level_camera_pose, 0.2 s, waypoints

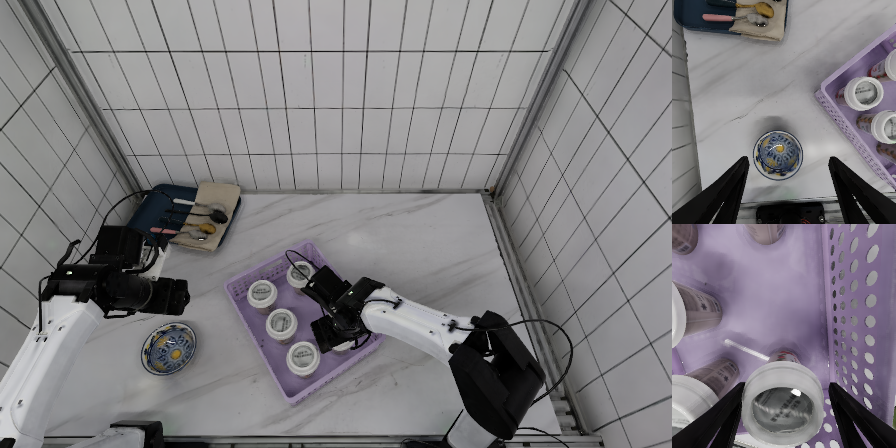R 10 819 359, -10 97 22, 91 0 42, 85. L -356 697 381, 4 91 40, 100 0 -9, 85. Camera 889, 0 77 64, 100 0 0
R502705340490597522591500542085 L411674345504591540600500491085

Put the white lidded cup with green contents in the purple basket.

R502705340490597522591500542086 L411674345504591540600500491086
